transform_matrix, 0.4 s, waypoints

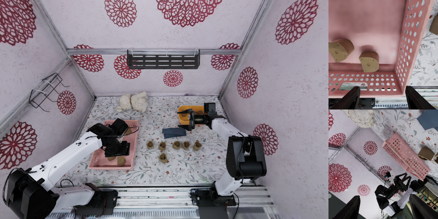R 375 -139 193, 19 95 -25, -71 -4 -70, 72. L 197 191 123, 1 -6 -100, 6 -100 6, 66. Camera -52 -41 799, 64 -1 -77, -1 -100 0
right matrix: 0.676 -0.712 0.188 0.375 -0.308 -0.041 0.951 -0.139 -0.669 -0.701 -0.247 0.193; gripper: 0.072
left matrix: 0.998 0.059 0.006 0.197 0.059 -0.997 -0.057 0.191 0.003 0.058 -0.998 0.123; gripper: 0.066

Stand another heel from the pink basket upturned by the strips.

right matrix: 0.677 -0.712 0.189 0.375 -0.308 -0.041 0.951 -0.139 -0.669 -0.701 -0.246 0.193
left matrix: 0.980 0.198 -0.012 0.191 0.198 -0.980 0.002 0.221 -0.011 -0.004 -1.000 0.089
